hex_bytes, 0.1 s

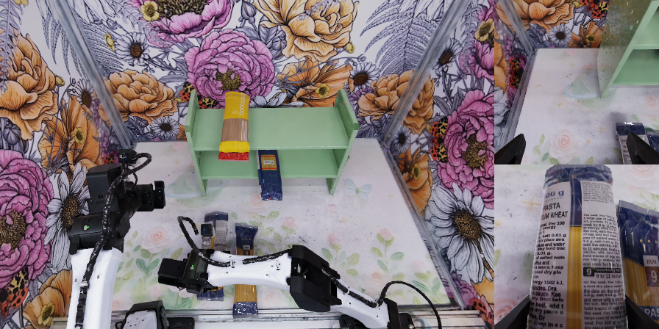R -107 827 325, 5 79 62, 100 -7 1, 75. L -274 589 422, -2 57 82, 100 1 2, 94. Camera 894, 0 77 64, 100 0 0

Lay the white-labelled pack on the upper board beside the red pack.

87E8CA7657F780E81CA4580080080080080080000D
